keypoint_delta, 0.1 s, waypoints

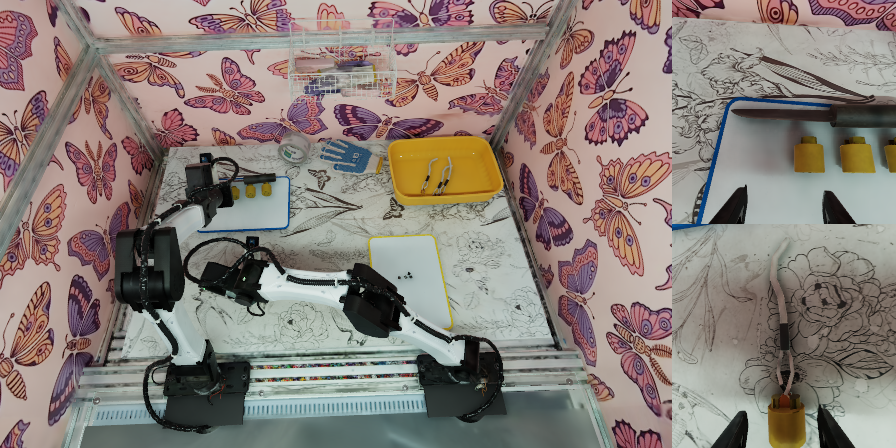R -228 909 369, -18 86 49, 98 18 4, 43. L -348 878 637, -8 68 73, 99 0 11, 48. Camera 974, -1 86 51, 100 1 0

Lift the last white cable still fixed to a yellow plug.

R494533534509503497479497500 L499499501498502498507502499
